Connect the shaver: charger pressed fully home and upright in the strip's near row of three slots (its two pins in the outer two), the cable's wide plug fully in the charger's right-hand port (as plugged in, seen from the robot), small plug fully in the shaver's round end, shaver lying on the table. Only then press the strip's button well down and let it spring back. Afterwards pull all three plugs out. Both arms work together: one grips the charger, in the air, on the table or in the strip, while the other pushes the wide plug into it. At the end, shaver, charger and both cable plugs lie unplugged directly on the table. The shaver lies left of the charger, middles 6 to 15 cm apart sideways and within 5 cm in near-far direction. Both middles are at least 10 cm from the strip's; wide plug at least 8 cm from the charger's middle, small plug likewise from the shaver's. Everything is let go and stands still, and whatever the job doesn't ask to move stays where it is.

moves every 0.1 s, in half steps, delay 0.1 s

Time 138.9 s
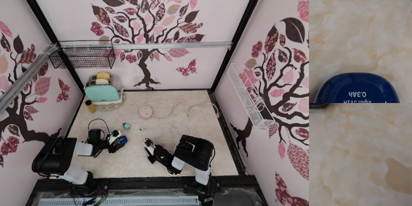C550 R483716334432547556565502576009 L440716348573557539548499412056

R462454501505464504492 L500478460502544501490
R447452503508454509492 L501480454502554499490
R435452499509448511492 L504484445503560497490
R430450496511442514492 L505504437502560494490
R426450494510440516492 L504520432500558494490
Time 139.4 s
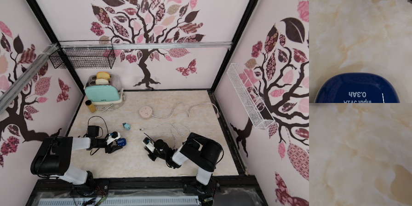C550 R481716335427554542551501586009 L440714343578559520525500403056

R426454494512440516492 L505512447500542492490
R430458491512440516492 L503502463500526494490
R432460490512438516492 L500502466496514499490
R433458492512438516492 L497502476494506500490
R435462493512448516492 L496502484494502500490
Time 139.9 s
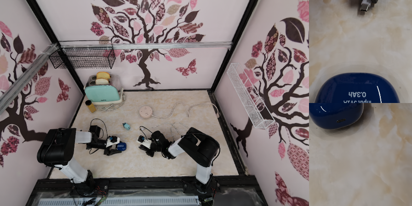C550 R472715336418554517522504597009 L441715338583556505504502400056

R442470491512458516492 L495502488494500500490
R451476489510468516492 L497502491
R454476492510474516492 L498502493
R454470499511478518492 L499502498
R451464504513480519492
